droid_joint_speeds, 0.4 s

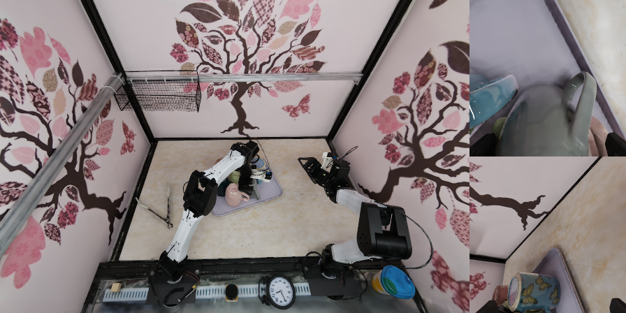R joints -10 83 38 21 -33 47, 409 -280 152, 84 41 -35, -6 -57 -82, 94. L joints -37 134 122 -72 17 64, 352 -22 74, -9 -28 -96, -98 22 3, 94. Camera -138 75 877, 64 -2 -76, -3 -100 0

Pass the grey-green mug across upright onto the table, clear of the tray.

[-0.22, 0.01, 0.42, -0.52, -0.66, 0.86, 0.00, 0.00, 0.00, 0.00, -0.01, 0.00, 0.02, 0.04]
